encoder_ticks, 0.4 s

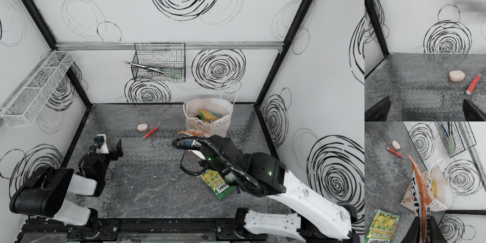R joints 63 57 81 -62 39 -27, 199 -139 378, 83 26 -49, 55 -45 70, 11. L joints -6 87 9 70 -7 0, 357 292 134, 99 2 -14, 2 -100 0, 93. Camera -128 -61 879, 64 0 -77, -1 -100 0
2769,2701,2969,1338,2496,1739,11,1979,3041,2154,2844,1971,2045,93

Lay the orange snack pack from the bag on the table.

2869,2715,2810,1428,2660,1789,9,1979,3041,2154,2844,1971,2045,93
